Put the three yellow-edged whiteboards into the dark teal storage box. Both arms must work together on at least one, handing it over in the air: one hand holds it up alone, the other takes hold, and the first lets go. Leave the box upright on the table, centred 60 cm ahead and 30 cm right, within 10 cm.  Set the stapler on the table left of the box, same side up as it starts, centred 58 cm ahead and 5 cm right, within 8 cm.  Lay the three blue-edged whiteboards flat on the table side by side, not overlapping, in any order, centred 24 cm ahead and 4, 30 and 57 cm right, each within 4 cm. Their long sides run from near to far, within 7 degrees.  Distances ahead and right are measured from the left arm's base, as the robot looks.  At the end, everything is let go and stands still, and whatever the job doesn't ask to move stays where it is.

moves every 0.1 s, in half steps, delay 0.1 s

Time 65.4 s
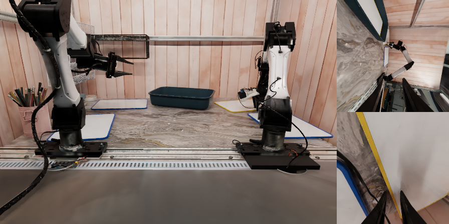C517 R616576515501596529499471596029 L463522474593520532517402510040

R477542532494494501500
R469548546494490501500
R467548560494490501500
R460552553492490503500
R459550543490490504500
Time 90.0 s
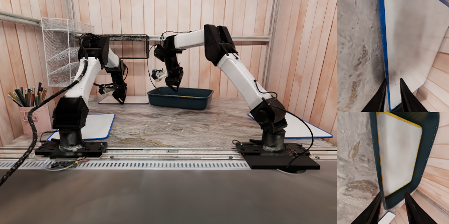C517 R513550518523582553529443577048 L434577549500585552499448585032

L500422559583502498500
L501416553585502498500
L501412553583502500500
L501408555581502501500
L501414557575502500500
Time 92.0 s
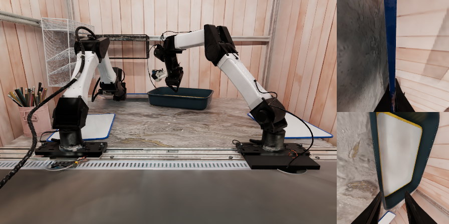C517 R513550518523582553529443577048 L434568558501538592498408538006

L500428478
L502408475
L502396477
L502408488506502501495
L502420498511502502495
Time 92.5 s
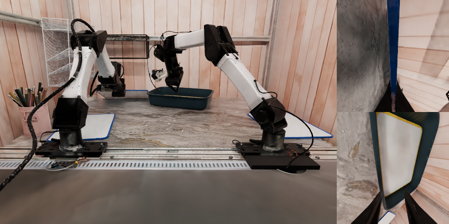C517 R513550518523582553529443577048 L433561553501544590499410544006

L503430506514502502495
L503432508516502501495
L503434508516502501495
L501434508516502501495
L502436510516502501495
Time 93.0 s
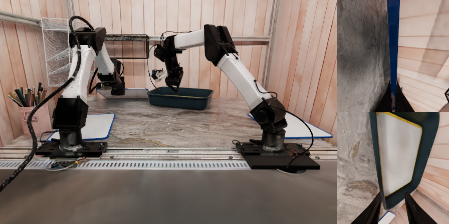C517 R513550518523582553529443577048 L433560552501545589499411545006

L502444510516502499495
L504458510514500500495
L504474510510500498495
L501488508508500499495
L499494504
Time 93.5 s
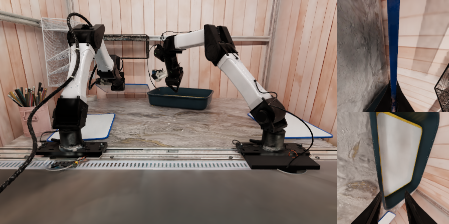C517 R513550518523582553529443577048 L433553553501540592500408540006

L501496504
hold
L500506500
L500508500
L500508500
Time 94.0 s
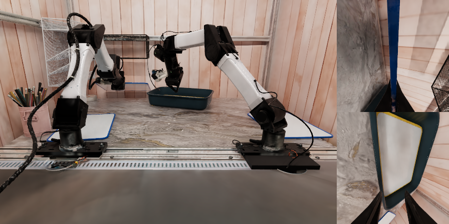C517 R513550518523582553529443577048 L433552554501537593500407537006

L500508500
L500508498
L500508498
L500508498
L500508498
L500508498
L500508500
L500506500
L500506500
L500506500
L491492481504508499495
L479476461510516498495
L472454428516530501495
L465412413527538504495
L474380405536548506495
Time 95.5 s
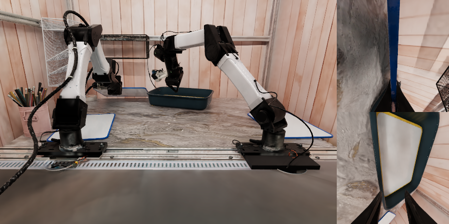C517 R513550518523582553529443577048 L429557542509541591500409541006

L494370404540554510495
L517390396537560514495
L532420385529564517495
L542444377521566519495
L548458374517566519495
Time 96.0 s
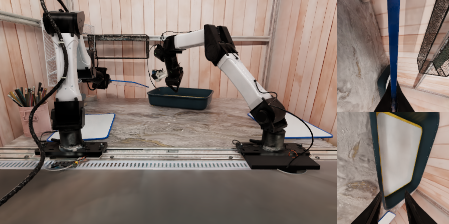C517 R513550518523582553529443577048 L426541521533527590513404524006

L558468373513566520495
L565482369509568519495
L573498368503568518495
L579510367497568517495
L588522368492568513495
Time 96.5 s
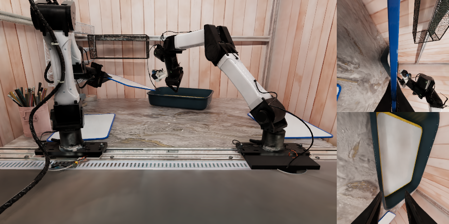C517 R513550518523582553529443577048 L435535500559526576531405509006

L595530367488568512495
L606540369483568507495
L614546370480570503495
L623546374478570500495
L624542378477566496495
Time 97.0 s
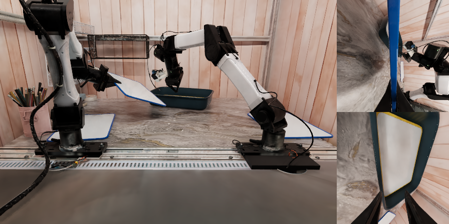C517 R513550518523582553529443577048 L452541480579537548542409501006

L629538387474562492495
L631540395472560488495
L623544409467554487495
L609546423465546486495
L584534442471534487495
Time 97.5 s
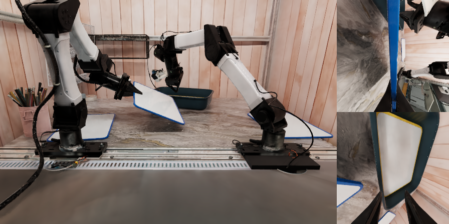C517 R513550518523582553529443577048 L477550464590542513543410497006

L566518457475524486495
L539504469482516487495
L520496476484510487495
L508496476484508488495
L506496475482508491495
